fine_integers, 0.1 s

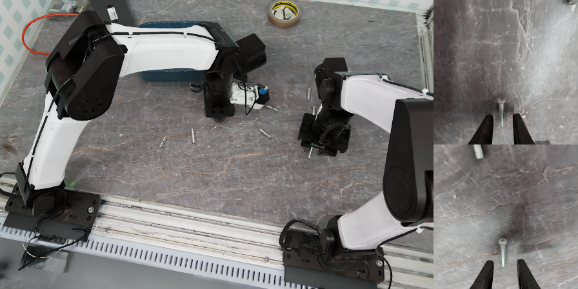R 233 -252 26, -2 -1 -100, -15 -99 1, 25. L 288 -13 23, -1 2 -100, -97 -24 0, 24. Camera -112 -89 728, 41 8 -91, 18 -98 -1
23326,-25190,2621,31259,-2289,-328,2507,28776,-1250,2252,-24675,19306,252,2361

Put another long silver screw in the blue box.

23822,-25084,1254,31290,-2262,-229,2558,28976,-1329,1117,-24722,19273,158,2430
